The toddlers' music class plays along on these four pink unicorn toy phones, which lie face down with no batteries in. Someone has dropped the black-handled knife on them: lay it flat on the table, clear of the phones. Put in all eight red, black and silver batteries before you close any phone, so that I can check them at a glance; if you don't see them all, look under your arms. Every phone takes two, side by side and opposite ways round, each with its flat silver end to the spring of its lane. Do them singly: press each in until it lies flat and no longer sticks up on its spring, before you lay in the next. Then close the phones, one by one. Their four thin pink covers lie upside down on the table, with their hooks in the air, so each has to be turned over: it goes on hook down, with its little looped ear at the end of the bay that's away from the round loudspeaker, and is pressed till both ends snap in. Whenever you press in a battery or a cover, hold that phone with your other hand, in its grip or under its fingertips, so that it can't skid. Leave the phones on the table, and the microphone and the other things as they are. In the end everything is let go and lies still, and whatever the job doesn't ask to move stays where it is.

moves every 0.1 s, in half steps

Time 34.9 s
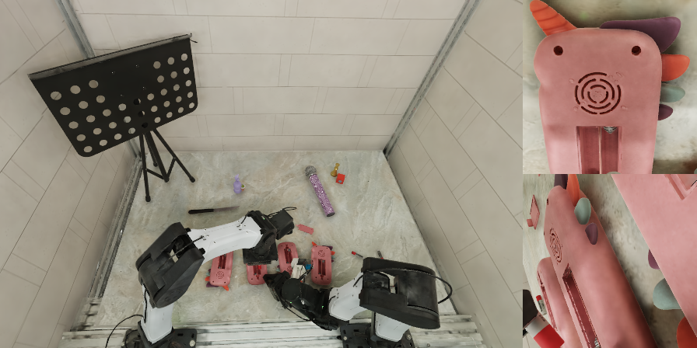C551 R512717324439555557541583463000 L506712335499600506599500512009

L493528497
L496522501
L494520499
L493526497499502506492
L492536498497502507492
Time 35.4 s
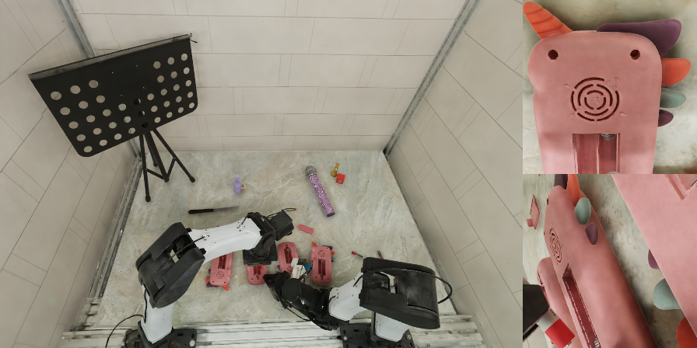C551 R512717324439555557541583463000 L506713335500600507599499512009

L493540497497500507492
L493544497497500507492
L493540497497502507492
L493530497499502506492
L494524499
